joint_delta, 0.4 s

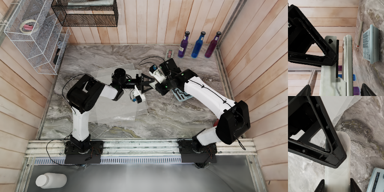R joints 34 82 67 -45 -5 -10, 289 -100 159, 35 34 -87, 70 -71 0, 29. L joints -33 118 52 64 58 91, 316 -63 147, -1 -100 -2, -1 2 -100, 67. Camera -165 -12 924, 46 -1 -89, -1 -100 0

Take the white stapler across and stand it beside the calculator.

R500501500500500500471 L527484471512513501502
